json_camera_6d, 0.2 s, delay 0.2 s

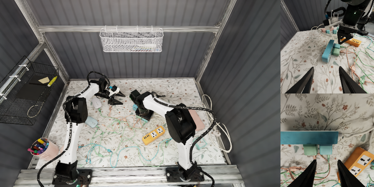R 35 154 920, 10 49 87, 87 38 -32, 52. L -126 43 967, 94 32 12, -19 79 -58, 62. Camera 885, 0 -63 -78
{"right": {"position": [0.035, 0.154, 0.920], "rotation": [0.483, -0.785, 0.387, 0.869, 0.377, -0.319], "gripper": 0.052}, "left": {"position": [-0.126, 0.043, 0.967], "rotation": [0.279, -0.518, -0.808, -0.194, 0.794, -0.576], "gripper": 0.062}}

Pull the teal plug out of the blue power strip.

{"right": {"position": [0.037, 0.150, 0.920], "rotation": [0.489, -0.792, 0.365, 0.865, 0.386, -0.320], "gripper": 0.054}, "left": {"position": [-0.126, 0.046, 0.970], "rotation": [0.276, -0.523, -0.806, -0.193, 0.791, -0.580], "gripper": 0.061}}
